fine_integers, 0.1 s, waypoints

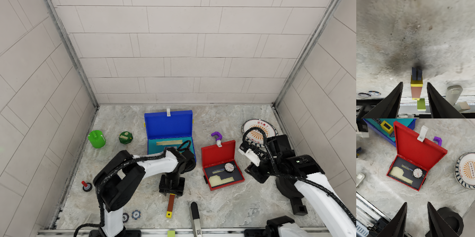R 223 -234 176, 41 24 -88, 66 -74 11, 38. L 173 86 25, -21 4 -98, -16 -99 -1, 47. Camera -122 66 886, 65 -1 -76, -1 -100 1
22350,-23398,17552,-27673,-10978,-7387,3799,17280,8588,2468,-30889,2422,3255,4712

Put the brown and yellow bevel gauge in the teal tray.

22287,-23458,17556,-27650,-11038,-7399,3808,17148,8380,2465,-30998,2506,3128,4763
